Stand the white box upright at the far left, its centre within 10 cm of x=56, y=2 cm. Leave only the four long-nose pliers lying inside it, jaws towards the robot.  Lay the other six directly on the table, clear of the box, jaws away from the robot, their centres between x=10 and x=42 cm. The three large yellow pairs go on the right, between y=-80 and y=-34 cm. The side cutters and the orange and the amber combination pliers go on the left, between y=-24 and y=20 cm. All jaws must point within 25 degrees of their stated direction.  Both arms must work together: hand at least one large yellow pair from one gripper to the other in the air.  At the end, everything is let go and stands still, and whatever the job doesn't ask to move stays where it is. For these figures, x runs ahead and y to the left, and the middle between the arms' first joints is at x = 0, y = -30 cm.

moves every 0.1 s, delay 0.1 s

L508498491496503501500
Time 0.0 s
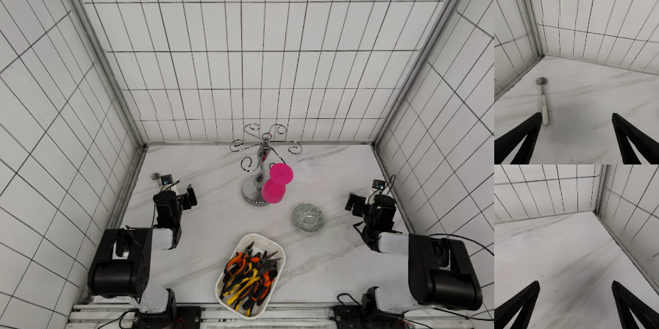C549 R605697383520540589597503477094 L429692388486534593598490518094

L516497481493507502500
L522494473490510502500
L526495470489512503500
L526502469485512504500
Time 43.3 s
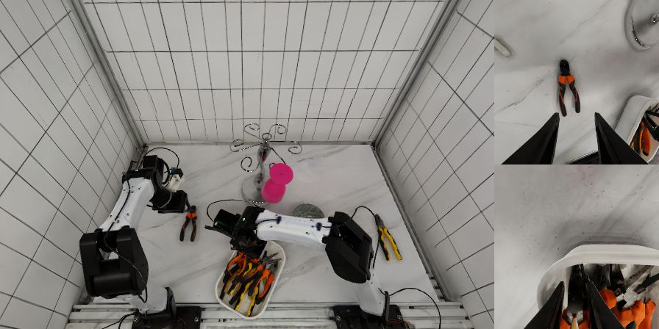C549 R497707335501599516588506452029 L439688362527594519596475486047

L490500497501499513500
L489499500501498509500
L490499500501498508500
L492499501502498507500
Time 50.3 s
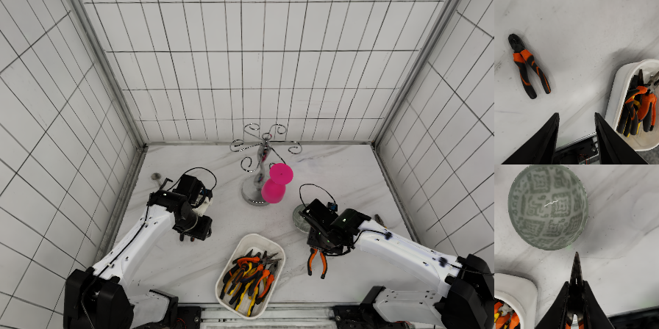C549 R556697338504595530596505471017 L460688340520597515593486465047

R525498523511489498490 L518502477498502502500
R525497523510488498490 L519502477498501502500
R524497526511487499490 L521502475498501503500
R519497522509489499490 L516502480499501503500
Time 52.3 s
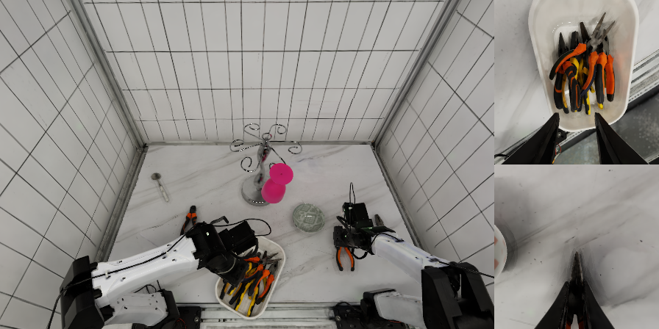C549 R581716351502590543600502492017 L488690310520598503583485446047

R498497510506499502490 L508495507503499499500
R498497510506499501490 L506495508503498499500
R498497510506499501490 L505496507503498500500
R497497510506499501490 L505496507503498500500
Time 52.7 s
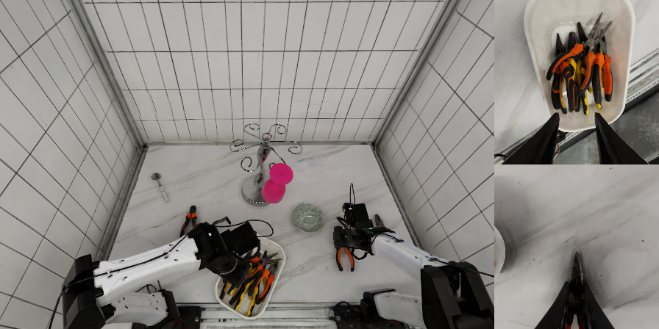C549 R581716351501590543600502492017 L489690309520598503583485446047

R497497510506499501490 L505496507503499500500
R497496509506499501490 L504496506503499500500
R497496509506499501490 L502498504
R497496509505499501490 L501499502
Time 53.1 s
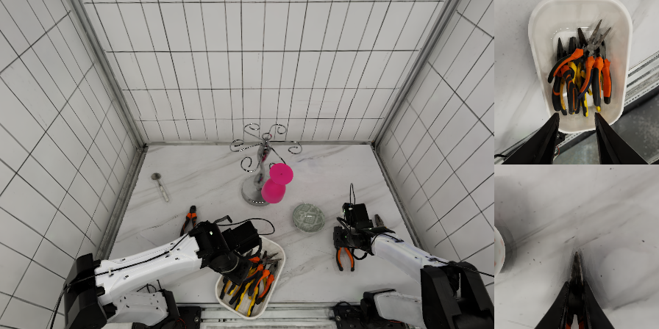C549 R581717351501590543600502492017 L490689311520598505583486446047

R497496509505499501490
R498496509505499501490
R498496509505499501490
R498496509505500501490
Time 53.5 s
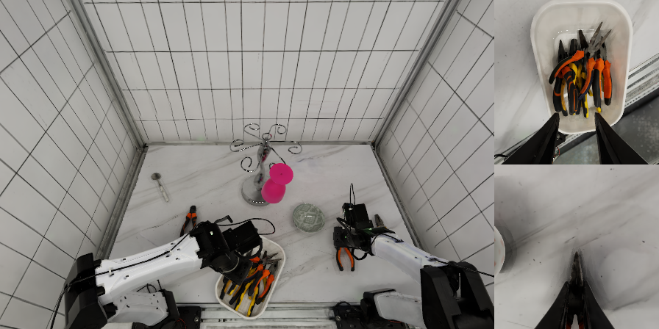C549 R581717351501590544600502493017 L490689311520598506583487447047

R498496507504500501490
R499497503
hold
R500500497
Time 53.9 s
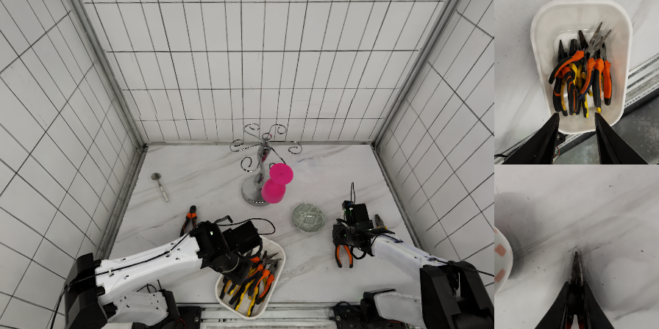C549 R580716354500587549600504493017 L490689311520598506583487447047

R500500497
R501500497
R501500497
R500500497
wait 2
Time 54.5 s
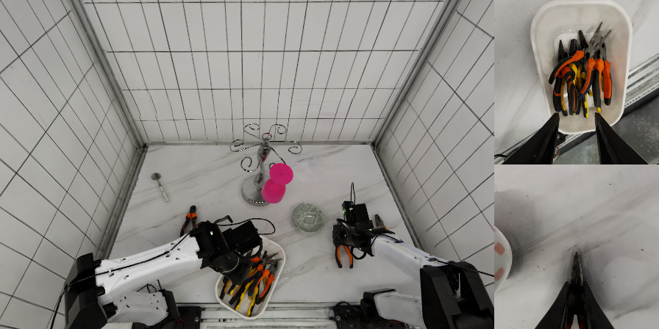C549 R580716354500588548600503493017 L490689311520598506583487447047

hold
hold
hold
hold
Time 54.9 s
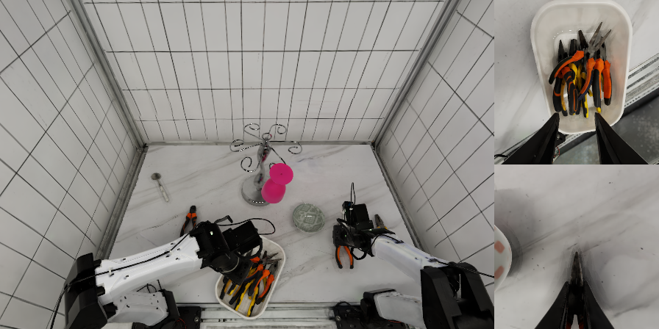C549 R581716353500588548600503493017 L490689311520598506583487447047

R500500501500500500514 L499503503497494497496
R500500501500500500514 L498506506494488494500
R500500501500500500512 L497509508491483492490
L495512508489480491493
R500486496 L496512505488479490489
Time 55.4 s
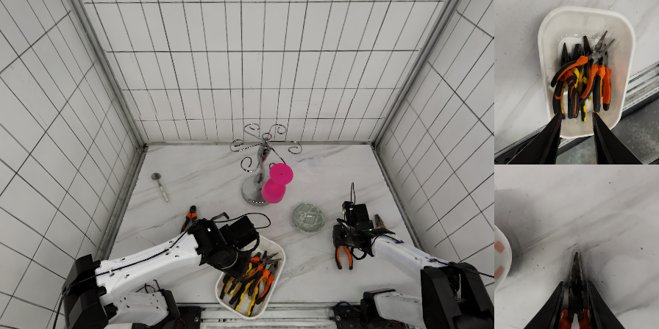C549 R581716353500588548600503493029 L489690314524597505588481457039

R500473492 L498511503488479490493
R500460488 L502517502490484491494
R500457484 L505524501492489493500
R500475482495500499500 L505521500495494495500
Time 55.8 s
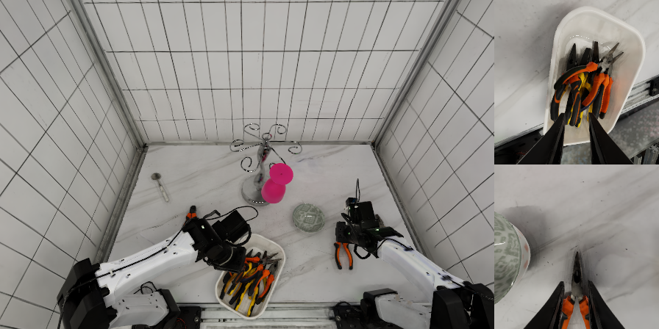C549 R580706353500585553600505493029 L489694316531595501593470477030

R499480478492499499500 L506521499497496497500
R498481476492500499500 L507519500498498497500
R498477480494500499500 L505519499498498498500
R495477483491501498509 L504520498
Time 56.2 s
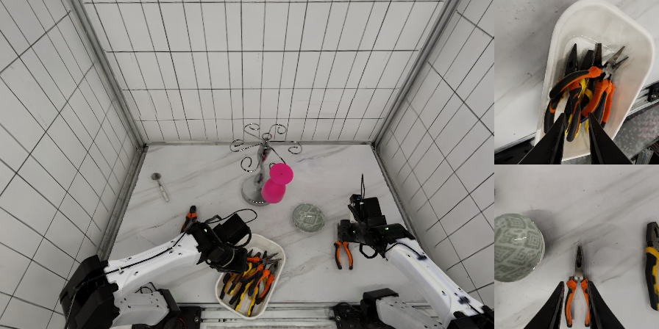C549 R580696349498586551600506493029 L490699317533594501593467481029

R494484483487502497509 L504518497
R494489484485503496505 L504518496
R498496485487503496500 L502514496
R499499486488504496512 L500510497
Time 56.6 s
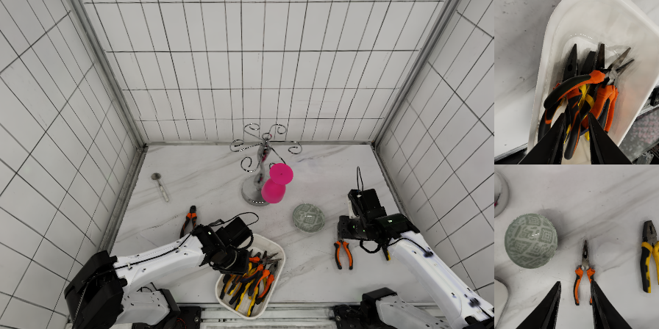C549 R576689346498589545600505494038 L492703317534594501593466482029

R498501488489504496512 L498507497
R496500491489503496506 L497507496
R497499492490503496500 L496508495
R497499493490503496500 L495508495
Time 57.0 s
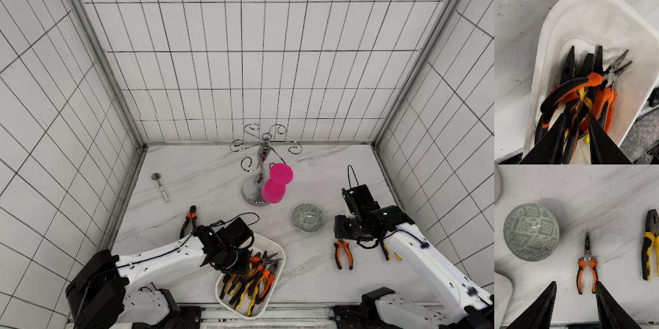C549 R574688344500593536600503491050 L493704318535594502592466482029

R497499493491503496500 L496506495
R498499493492503496500 L498503497
R501500494494502497500
R503500494496502497500
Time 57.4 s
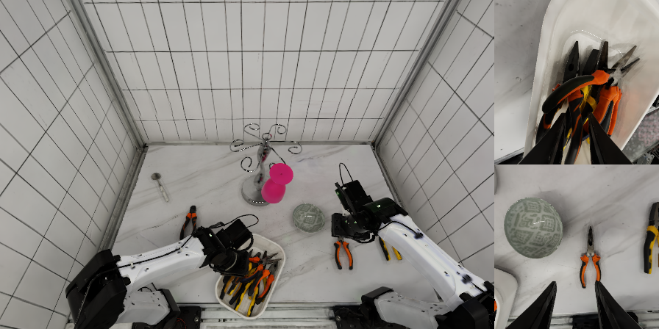C549 R571688343501595530599502489050 L492705317534594500593466483029

R504501496497501497500
R503501497497500497500
R503500497497500497500
R503500497497500497500
